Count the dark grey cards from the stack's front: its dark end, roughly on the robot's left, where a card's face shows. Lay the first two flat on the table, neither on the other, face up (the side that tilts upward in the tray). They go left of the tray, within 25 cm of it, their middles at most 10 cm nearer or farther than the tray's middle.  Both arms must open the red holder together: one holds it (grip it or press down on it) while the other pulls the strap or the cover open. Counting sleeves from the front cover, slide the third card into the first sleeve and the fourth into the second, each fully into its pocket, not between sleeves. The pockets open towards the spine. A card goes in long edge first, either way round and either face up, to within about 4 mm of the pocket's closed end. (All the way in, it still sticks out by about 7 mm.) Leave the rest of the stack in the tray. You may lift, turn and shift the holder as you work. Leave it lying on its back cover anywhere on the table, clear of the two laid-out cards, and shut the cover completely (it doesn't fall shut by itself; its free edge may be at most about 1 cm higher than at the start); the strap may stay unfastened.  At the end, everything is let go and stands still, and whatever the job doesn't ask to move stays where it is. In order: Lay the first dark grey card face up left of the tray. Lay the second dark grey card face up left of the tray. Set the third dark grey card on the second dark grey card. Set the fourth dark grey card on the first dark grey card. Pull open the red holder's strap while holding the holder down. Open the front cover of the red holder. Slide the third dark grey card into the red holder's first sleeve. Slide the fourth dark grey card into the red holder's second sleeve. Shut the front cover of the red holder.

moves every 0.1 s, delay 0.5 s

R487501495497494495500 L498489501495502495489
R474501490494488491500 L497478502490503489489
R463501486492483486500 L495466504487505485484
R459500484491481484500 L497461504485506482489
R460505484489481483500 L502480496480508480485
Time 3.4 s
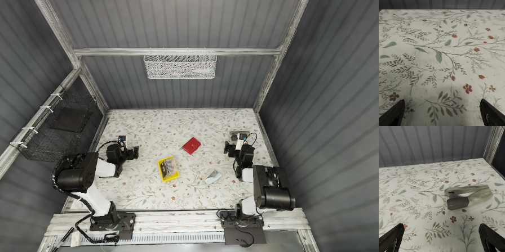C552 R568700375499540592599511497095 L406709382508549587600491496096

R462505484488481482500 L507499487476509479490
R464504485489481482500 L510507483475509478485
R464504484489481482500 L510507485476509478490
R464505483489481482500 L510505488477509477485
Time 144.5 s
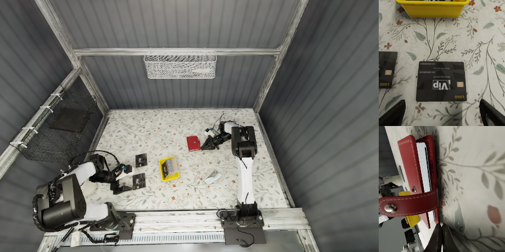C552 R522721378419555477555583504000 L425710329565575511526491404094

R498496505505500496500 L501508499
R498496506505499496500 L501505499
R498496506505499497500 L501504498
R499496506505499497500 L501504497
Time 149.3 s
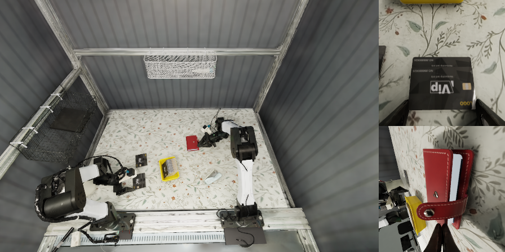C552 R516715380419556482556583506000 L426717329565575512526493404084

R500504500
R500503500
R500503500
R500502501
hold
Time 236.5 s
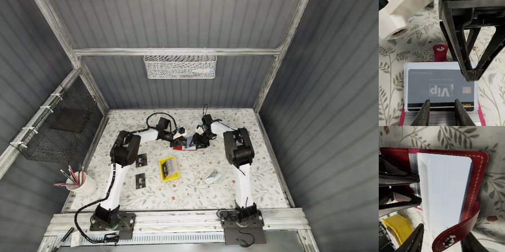C552 R508716380443582491582557503043 L497715392587549493497492400032

R504506497499500496500 L501500498
R504506497499500496500
R504506497499501496500
R504506497499501496500 L498498499
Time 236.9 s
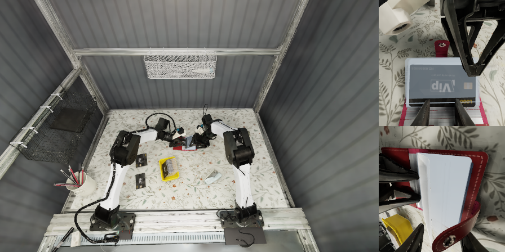C552 R508716380443582491582557503043 L496715392587549494497492400032

R504506497499500496500 L496497499
R505507497499500496495 L494496499
R507508497499500496495 L493495498
R507508497499500496490 L491494498
R507508497499500497493 L490494498
R507508497499500498490 L492494499
R507508496499500499494 L494495499
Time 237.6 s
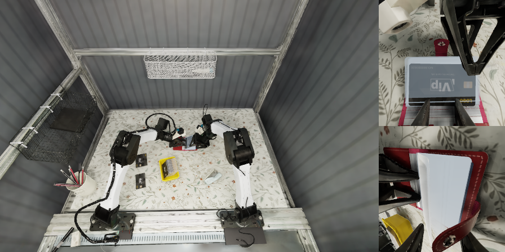C552 R509716380443582491582557503042 L496716392587549494497493400032

R506508495499499499490 L496495499
R506508495499499499493 L498495499
R505507495 L498495499
R504506495 L498496500
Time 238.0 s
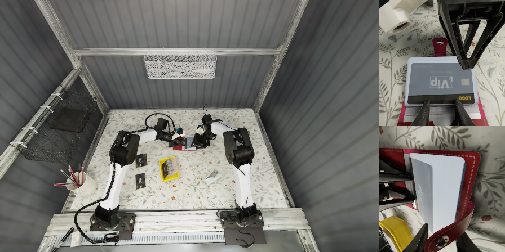C552 R509717380445583491583555502030 L495716392587548493496493400032

R504506495 L498496500
R504506495 L498496500
R504506495 L498496500
R503506495 L498496500
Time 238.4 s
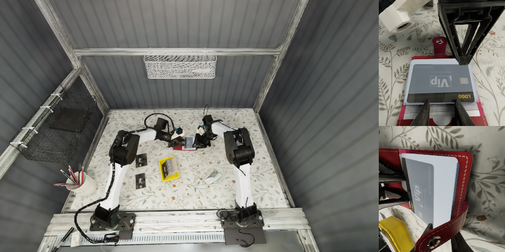C552 R510718380445583492583555502020 L494715392588548492496492400032

R503506495 L498496500
R503506495 L498496500
R504506495 L499496500
R503506495 L500496500
R503506495 L500496501
R503506495 L500496501
R503506495 L501497502
R503506495 L501497501
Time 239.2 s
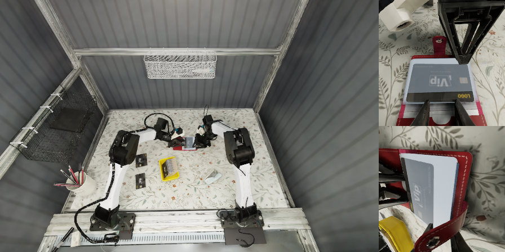C552 R511718380445583492583555502019 L494715392587549492496491400032

R502505495499499499507 L501497501
R500504495499499499507 L501497502
R500504495499499498511 L503497502
R501504496499499497507 L504498502
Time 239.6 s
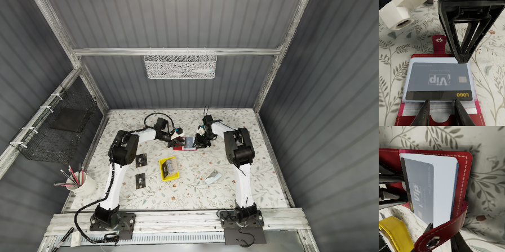C552 R511718380445583492583555502019 L494715391587549493497490401032

R503505496499500497500 L505498502
R505506497499500496500 L506498503
R505506497499500496500 L506498503
R505506497499500496500 L507497503
R505506497499500496500 L508497503
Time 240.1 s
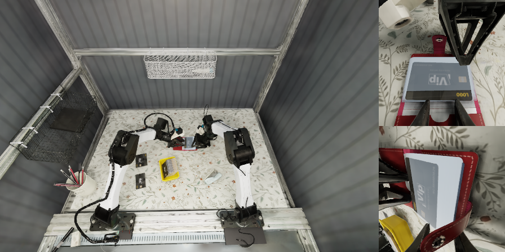C552 R510717380443582491582557502029 L494715391587550493497490401032

R505506497499500496500 L509497503503501499500
R505506497499500496500 L510496503503501499500
R505506497499500496500 L511496503503501499500
R505506497499500496500 L511496503504502499500
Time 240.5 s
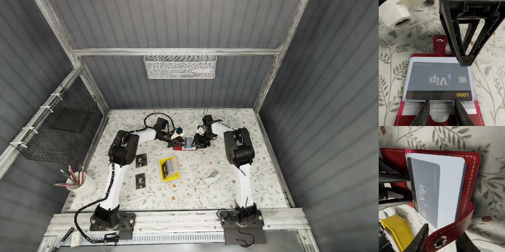C552 R509717380443582491582557503031 L494715391587549493498489401032

R505506497499500496500 L510496503504502499500
R505506497499500496500 L510496503504502498500
R505506497499500496500 L510496503504502498500
R505506497499500496500 L510496503504502498500
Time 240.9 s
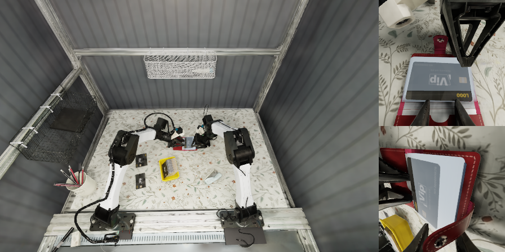C552 R509717380443582491582557503031 L494715392587550493499488401032

R505506496499500496500 L509496503504502498500
R505506497499500496500 L507496503503502497500
R505506497499500496500 L504497503502501497500
R505506497499500496500 L503499501502501498500
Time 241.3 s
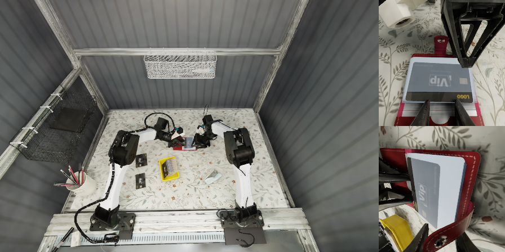C552 R509717380443582491582557503031 L494715392586550493499488401032

R505506497499500496500
R505506497499500496500 L499502500
R505506497499500496500 L498503500
R505506497499500496500 L498503499
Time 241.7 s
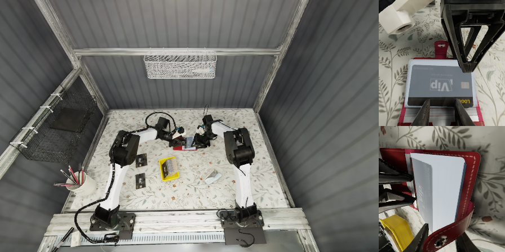C552 R509717380443582491582557503031 L496714392586550494498491400032

R505506497499500496500 L498503499
R505506496499500496500 L498502499
R505506497499500496500 L498501499
R505506497499500496500 L499501499
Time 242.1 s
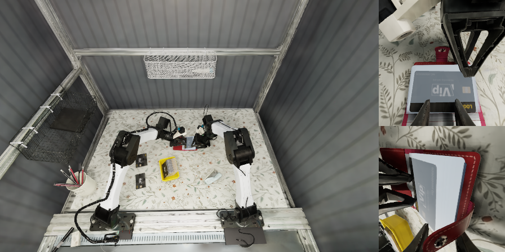C552 R509717380443582491582557503031 L497714392587550494498493400032

R505506497499500496500 L499501499
R505506497499500496500 L499501499
R505506496499500496500 L499502499
R505506497499500496500 L498498499
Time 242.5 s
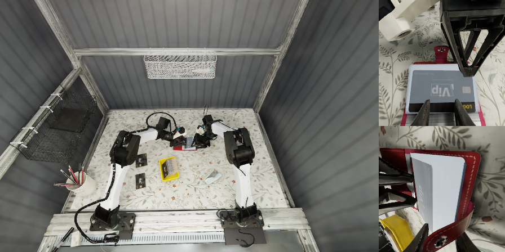C552 R509717380443582491582557503031 L497714392587549494497492400032

R505506497499500496500 L497496499
R505506497499500496500 L493496499
R505506496499500496500 L490497499
R505506497499500496500 L486499499
R505506497499500496500 L484500500
R506506497499500496500 L487501500
R507507497499500496500 L491501500
R507508497499500496494 L496500499
R508508497499500496494 L498501499
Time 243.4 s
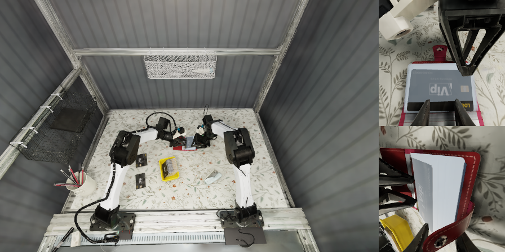C552 R509717380443582491582557503031 L496714392587549493497491400032

R508508496499500496491 L499501499
R507508496499500497494 L500501499
R505507496 L501502499
R504506495 L502502499
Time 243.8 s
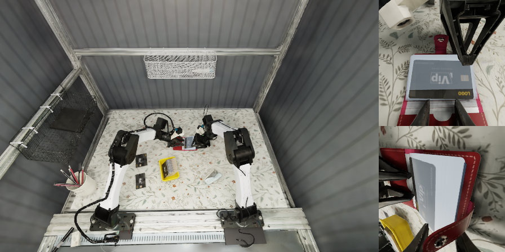C552 R510717380443582491582557502030 L493715392587549493497491400032

R504506495 L503502499
R504506495 L503502500
R504506495 L504502501
R503506495 L505502500
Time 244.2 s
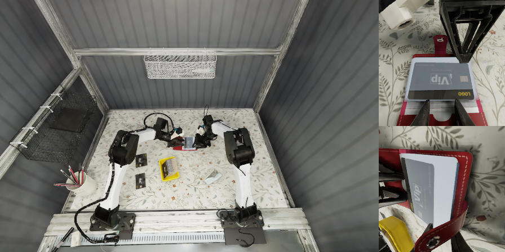C552 R511718380445583492583555502020 L493715392587549493497491400032

R503506495 L506502500
R503506495 L507502500
R504506496 L508501500
R504506496 L508501500
R504506495 L509501500
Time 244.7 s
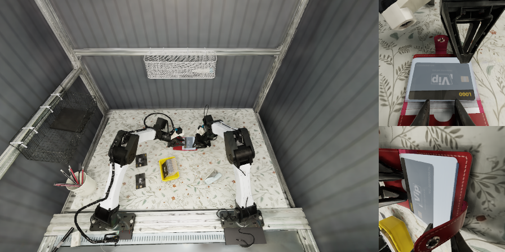C552 R511718380445583492583555502019 L494715392587549493497491400032

R504506495 L510501500
R503506495 L510501500
R504506495 L510501500
R504506495 L510501500
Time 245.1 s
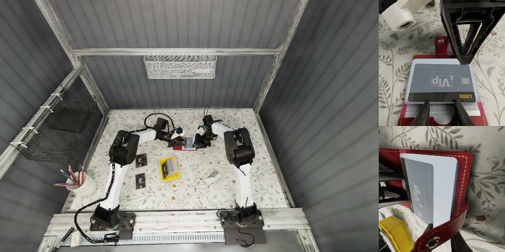C552 R511718380445583492583555502019 L494715392587548493497491400032

R504506496 L510501500
R503506495 L509501500
R503506495 L508501500
R503506495 L508501500
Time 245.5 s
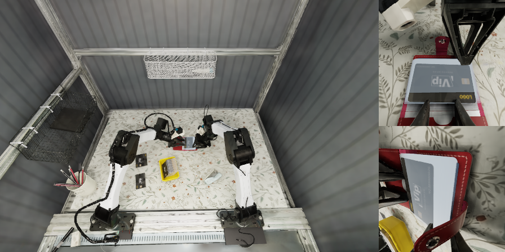C552 R511718380445583492583555502019 L494715392587548493498490401032

R504506496 L508501499
R504506496 L507501499
R504506495 L507501499
R504506495 L507501499
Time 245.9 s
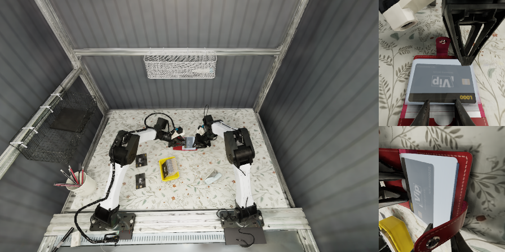C552 R511718380445583492583555502019 L494715393587548493498490401032

R504506495 L507501499
R504506495 L507501499
R503506495 L507501499
R503506495 L507501499
R504506495 L506501499
R504506496 L506501499
R504506495 L506501499
R503506495 L506501499
R503506495 L506501499
R504506495 L506501499
R504506496 L506501499
R504506496 L505501499
R503506495 L505501499
R503506495 L505501499
R504506495 L505501499
R504506496 L506501499
R504506496 L507501499
R504506495 L508501498
R504506495 L509500498
R503506495 L509500498
R503506495 L509500498
R504506495 L508501498
R504506496 L508501498
R504506496 L508500498
R504506495 L508500498
R503506495 L508501498
R503506495 L508501498
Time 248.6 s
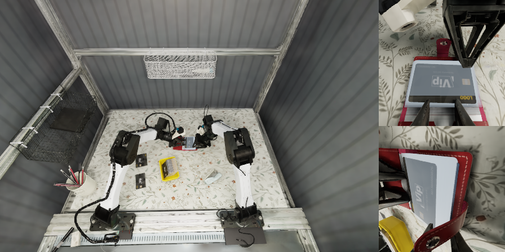C552 R511718380445583492583555502019 L495715393587549494499490401032

R504506495 L508500498
R504506496 L508500498
R504506495 L508501498
R503506495 L507501498
R504506495 L507501498
R504506495 L504500498
R504506495 L501499499
R503506495 L499499499
R504506495 L496498499
R503504496498500503500 L496494499
R502502497498501508500 L495490499
R501500497498502512507 L496488499
R500498498499503514507 L497486499
R501498497499502513505 L500487500
R503498497499501513500 L501487502
R504497497499501513500 L501488502
R504496497499500514500 L499489501
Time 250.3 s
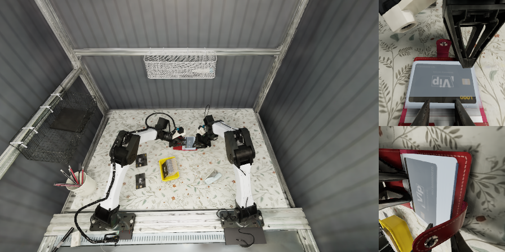C552 R511718380441580492581559501020 L496715393587549494498491400032

R505496497499500514500 L497492500
R506495496499500515500 L493493502
R507494496499500515500 L491494503
R507493496499500515500 L490494503
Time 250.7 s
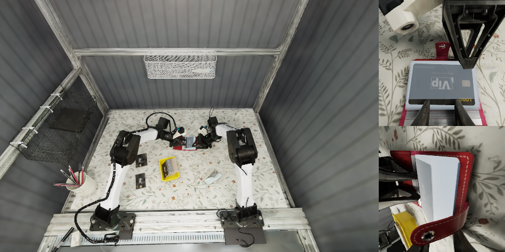C552 R511717380430571493571571499026 L497715393587550494498491400032

R508495496498500511494 L491494503
R508498496498500507494 L492494502
R508499496499500504488 L494497500
R508499496499500502490 L495499500
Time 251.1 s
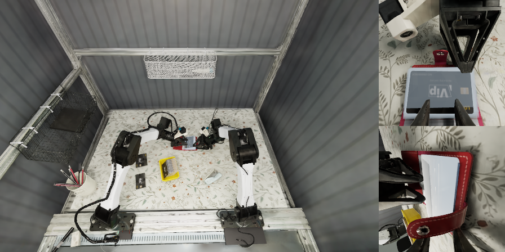C552 R511717380420560493560580499026 L499714392587549493496492400032

R509500496499500502491 L496501500
R508499496499500502494 L496503500
R507498496499500502495 L497505501
R506495496 L497507501
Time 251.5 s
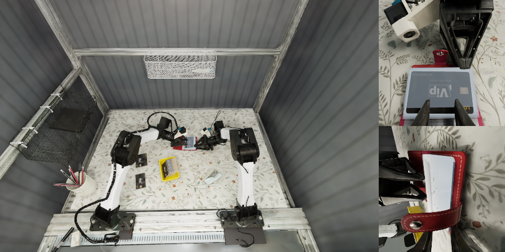C552 R512718380415552493552585498018 L499714392587549493496492400032

R505495496 L497507501
R505495496 L497507501
R505494496 L497507501
R505495496 L497507501
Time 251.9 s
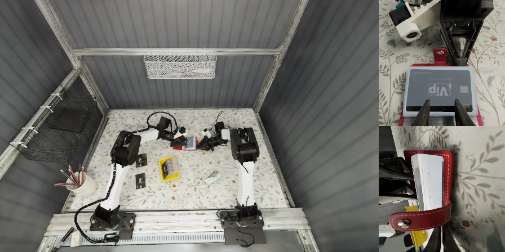C552 R514720380415552493552585499001 L498714392587549492496491400032

R504495497 L498507501
R502495498 L498506500
R500495499 L499505500
R500495499 L500505499
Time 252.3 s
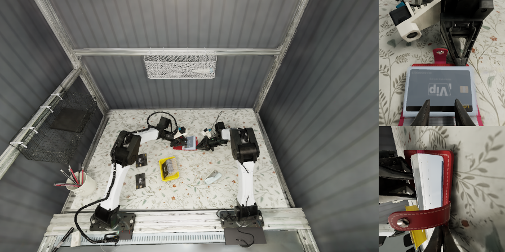C552 R514720380415551493552586499000 L498714392587549493496491400032

R499495499 L501504500
R499495500 L501503500
R499495500 L501502499
R499495500
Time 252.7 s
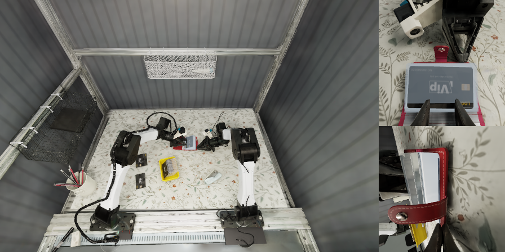C552 R515720379414550493551586498000 L498714392587549493497492400032

R499496501
R499496501
R499496502
R498494504503499501500
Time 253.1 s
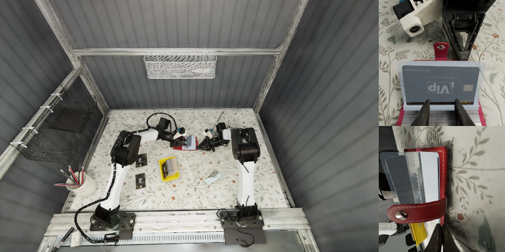C552 R515720379414550493551586498000 L497716392587549493497491400032

R497493506504499502500
R497493506504499502500
R499490507504499500507
R501487507503499499507
